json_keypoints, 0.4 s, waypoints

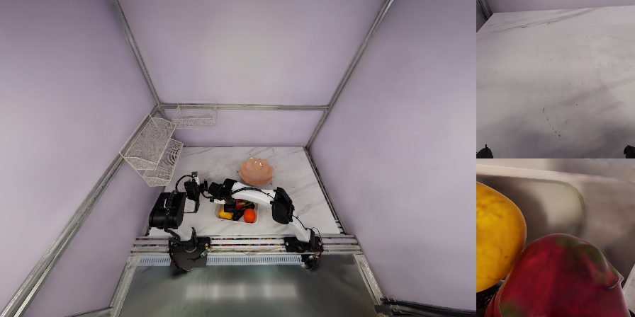R 207 88 77, 19 -10 -98, 98 -4 19, 82. L 366 327 60, 90 13 -42, 10 -99 -8, 93. Camera -130 68 890, 64 -2 -77, -1 -100 2
{"right": {"points": [183.9, 99.5, 194.6, 156.7, 89.9, 67.4, 256.6, 86.1, 87.2]}, "left": {"points": [258.7, 311.4, 110.3, 372.1, 270.9, 54.9, 360.6, 382.6, 64.3]}}

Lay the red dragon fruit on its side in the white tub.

{"right": {"points": [187.7, 101.6, 177.5, 162.9, 94.1, 50.8, 257.5, 89.9, 69.3]}, "left": {"points": [258.7, 311.4, 110.5, 372.3, 271.1, 55.1, 360.6, 382.7, 64.5]}}
